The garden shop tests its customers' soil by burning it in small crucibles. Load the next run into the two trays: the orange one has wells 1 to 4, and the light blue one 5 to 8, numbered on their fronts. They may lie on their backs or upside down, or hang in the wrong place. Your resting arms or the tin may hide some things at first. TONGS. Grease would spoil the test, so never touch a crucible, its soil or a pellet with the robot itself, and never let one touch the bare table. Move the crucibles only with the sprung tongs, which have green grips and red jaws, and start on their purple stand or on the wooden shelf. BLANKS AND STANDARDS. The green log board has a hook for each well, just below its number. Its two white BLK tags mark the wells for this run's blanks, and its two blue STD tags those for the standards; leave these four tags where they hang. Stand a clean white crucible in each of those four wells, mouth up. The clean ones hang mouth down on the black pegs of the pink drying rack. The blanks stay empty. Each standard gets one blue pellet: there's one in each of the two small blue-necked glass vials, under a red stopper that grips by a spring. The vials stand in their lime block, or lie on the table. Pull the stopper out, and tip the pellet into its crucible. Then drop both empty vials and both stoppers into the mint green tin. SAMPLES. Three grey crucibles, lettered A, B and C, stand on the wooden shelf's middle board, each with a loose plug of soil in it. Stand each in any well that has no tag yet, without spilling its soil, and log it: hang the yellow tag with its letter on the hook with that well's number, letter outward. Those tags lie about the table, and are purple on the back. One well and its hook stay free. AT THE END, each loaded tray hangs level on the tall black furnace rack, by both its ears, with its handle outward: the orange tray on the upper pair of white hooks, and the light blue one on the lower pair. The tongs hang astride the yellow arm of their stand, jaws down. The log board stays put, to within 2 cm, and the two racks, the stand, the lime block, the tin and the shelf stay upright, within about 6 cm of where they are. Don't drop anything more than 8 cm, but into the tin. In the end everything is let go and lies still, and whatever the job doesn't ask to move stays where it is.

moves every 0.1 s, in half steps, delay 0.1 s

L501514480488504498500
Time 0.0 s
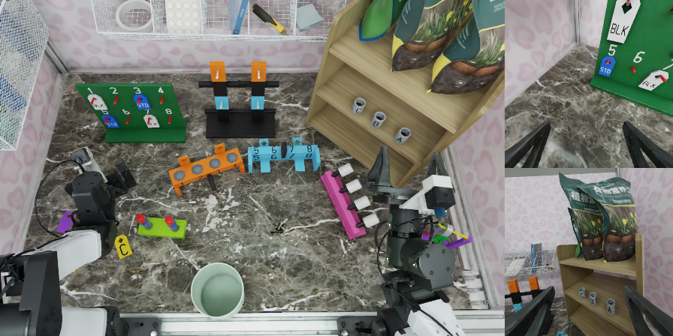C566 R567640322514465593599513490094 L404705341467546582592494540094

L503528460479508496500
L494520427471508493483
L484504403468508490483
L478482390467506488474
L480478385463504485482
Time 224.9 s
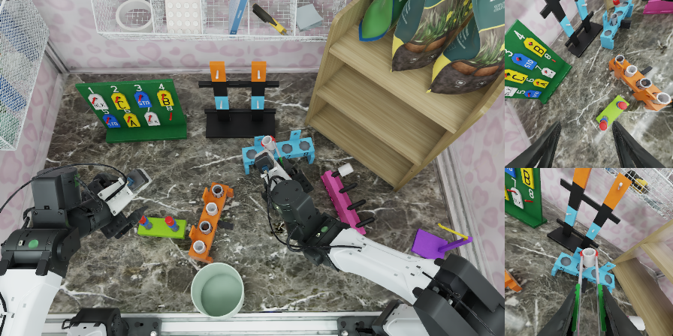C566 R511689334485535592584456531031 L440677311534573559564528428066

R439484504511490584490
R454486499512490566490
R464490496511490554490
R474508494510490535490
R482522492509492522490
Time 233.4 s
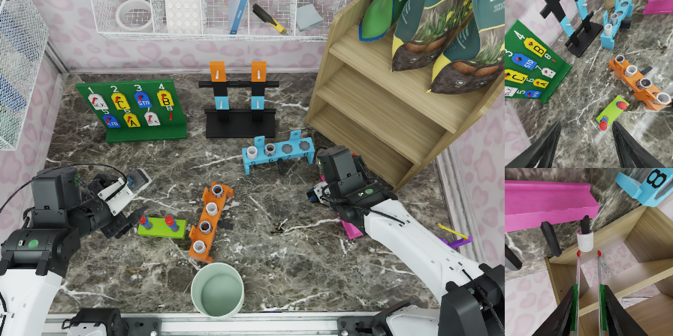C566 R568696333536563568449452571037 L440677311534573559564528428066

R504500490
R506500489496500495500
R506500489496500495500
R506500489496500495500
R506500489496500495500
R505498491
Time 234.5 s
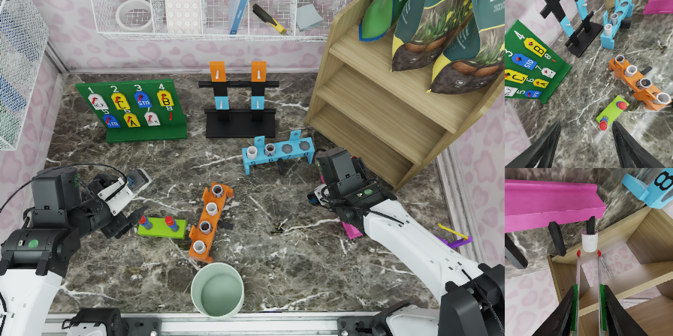C566 R569696331538564567448455572037 L440677311534573559564528428066

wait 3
R496500502
R494504500
R489508500499498498500
R487512501
R487514499
R488516498
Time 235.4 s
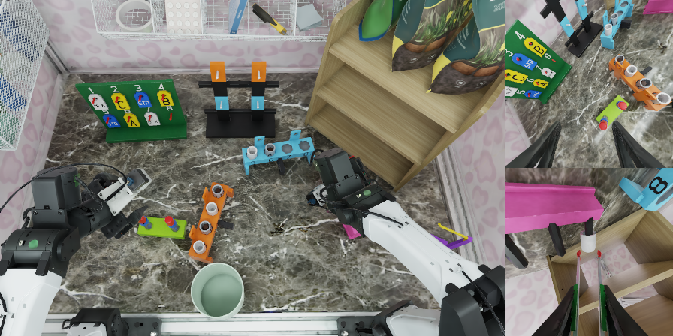C566 R568696331537563568446455571037 L440677311534573559563528428066

R485522495
R481528491500504500500
R476532488497504499500
R471532488
R475526493
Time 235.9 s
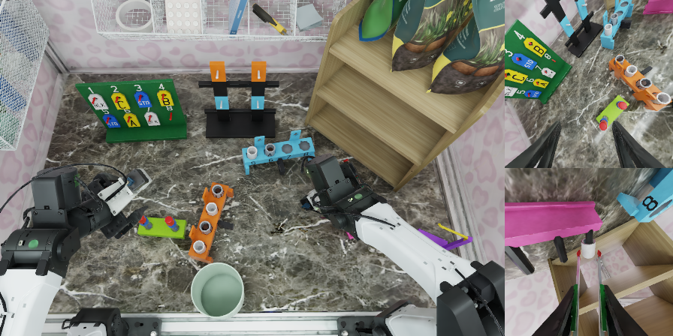C566 R564697330537563568445455571037 L440677311534573559563528428066

R481522495498504501500
R489514500
R494510502
R497508503
R497508503
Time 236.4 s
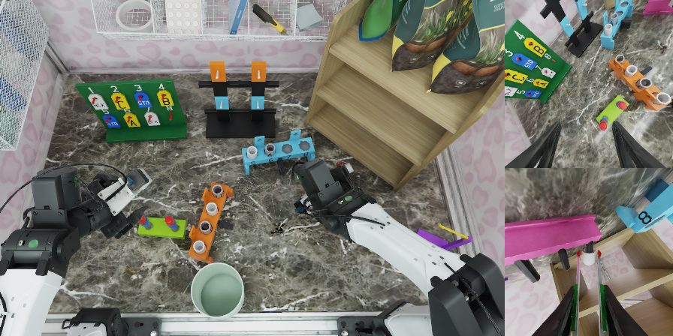C566 R561700328537563568445455571037 L440677311534573559563528428066

R497508503
R497508503
R497506503
R497500503
R497496503
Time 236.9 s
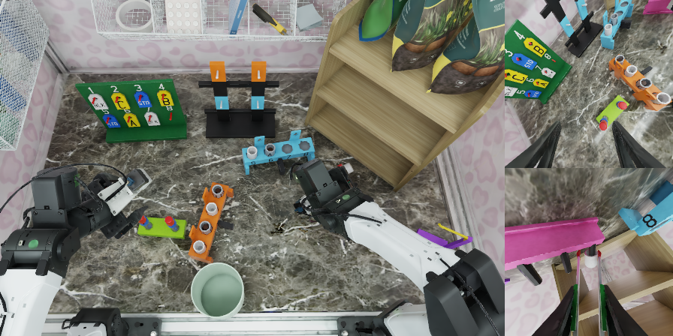C566 R561701328538564567446457572037 L440677311534573559563528428066

R499496503
hold
hold
hold
hold
R500500500500500500464
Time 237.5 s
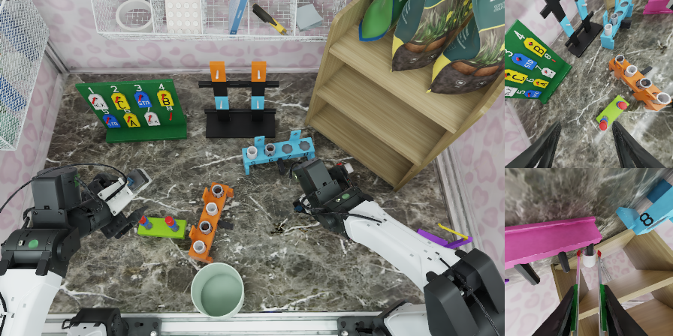C566 R560701329538564567446456572037 L440677311534573559563528428066

R500500500500500500464
R500500500500500500471
R500500500500500500471
R500500500500500500471
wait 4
R503496501
R508492503
R512486508500496500490
R514478514500492500490
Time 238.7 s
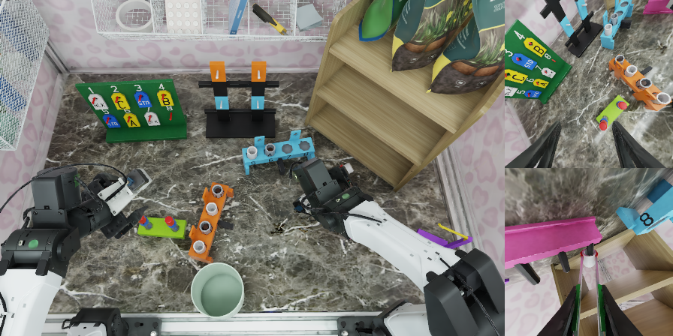C566 R561701329538564567446456572031 L440677311534573559563528428066

R524468522503490503490
R533458532506492508490
R533460527506494508490
R525466520506496508490
R508464503501498513490
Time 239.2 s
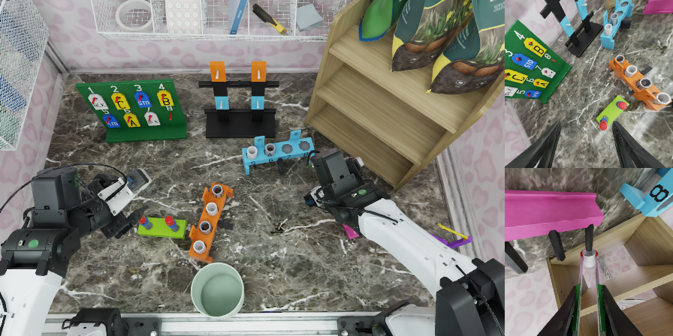C566 R567697332538564567446456572031 L440677311534573559563528428066

R499458492497502519490
R488426488498506531490
R482406483500510541490
R475390487502514553490
R467390488506518562490
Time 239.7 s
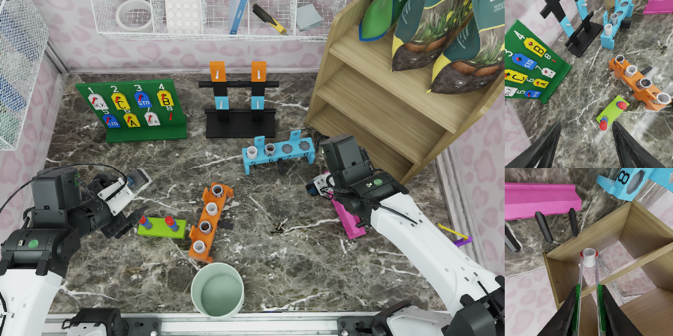C566 R565684333531567568454448572031 L440677311534573559563528428066

R459414495508520572490
R452438500512520582490
R445474508516520591490
R436492518522522599490
R431502522526522604490
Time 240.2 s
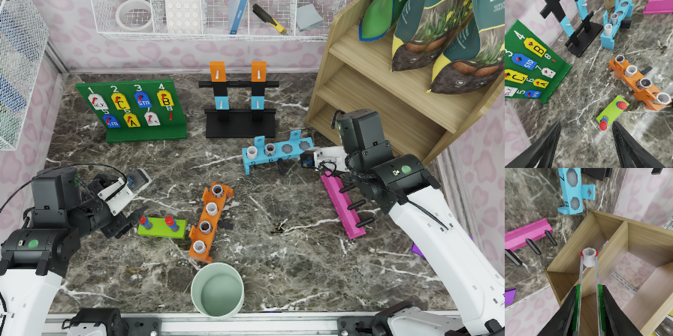C566 R556671335512570571490430570031 L440677311534573559563528428066

R429510523526522606490
R432506524527522608490
R431496526530522609490
R429486527532520610490
R429478527533520612490
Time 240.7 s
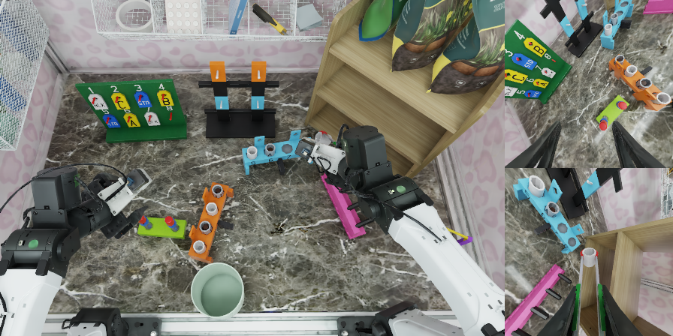C566 R544680336489563577540432561031 L440677311534573559563528428066

R431476526536520613490
R431474526536520613490
R438470523538520612490
R439466521540520611490
R447472518535520600490
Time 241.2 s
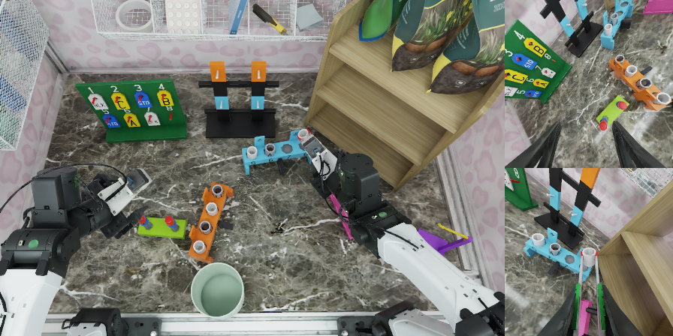C566 R533688339475543587582462543031 L440677311534573559563528428066

R456474514534518592490
R465476510532514573490
R474482506528510558490
R482494503524504538490
R487504501519500525490
